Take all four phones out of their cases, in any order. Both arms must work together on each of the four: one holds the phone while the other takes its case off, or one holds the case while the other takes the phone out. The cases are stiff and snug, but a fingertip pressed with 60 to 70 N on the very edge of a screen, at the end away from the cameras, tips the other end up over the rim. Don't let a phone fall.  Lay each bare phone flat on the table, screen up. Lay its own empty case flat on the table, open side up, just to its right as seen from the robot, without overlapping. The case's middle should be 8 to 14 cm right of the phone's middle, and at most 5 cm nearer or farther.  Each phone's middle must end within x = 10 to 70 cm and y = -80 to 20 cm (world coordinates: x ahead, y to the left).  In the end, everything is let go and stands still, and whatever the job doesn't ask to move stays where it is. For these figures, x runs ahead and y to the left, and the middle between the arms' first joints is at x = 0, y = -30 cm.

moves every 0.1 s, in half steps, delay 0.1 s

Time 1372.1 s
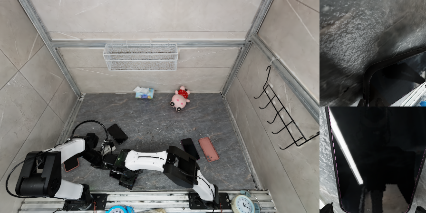C550 R466714307500600500533500594079 L434715318553582479579443476012

L499498505
L499498505
L500498504
L500498504
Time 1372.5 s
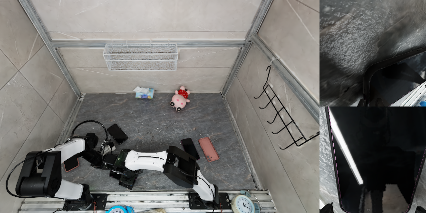C550 R466714307500600500533500594079 L434715318554582480578443476012

L500498504
L500498504
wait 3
L501504502501502502500
L499506503
L499508503
L498508504
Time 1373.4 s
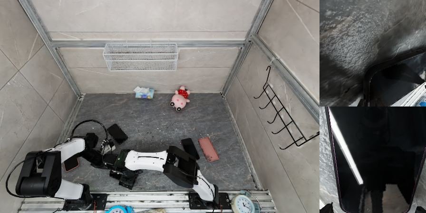C550 R466714307500600500533500594079 L434714318554582480578443476012

L498506504
L498506504
L499506503
L499506503
